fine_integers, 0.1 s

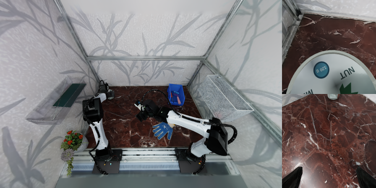R 276 70 170, 42 57 -70, 80 -60 0, 93. L 566 418 53, 68 13 -73, 20 -98 0, 79. Camera -45 62 789, 64 0 -77, -1 -100 0
27569,6974,17019,-23346,-11725,-9785,9272,56591,41843,5270,-28407,-2845,-11334,7939

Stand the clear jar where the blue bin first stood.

27563,6965,16999,-23355,-11730,-9773,9272,56472,41751,4650,-28379,-2752,-11482,9320
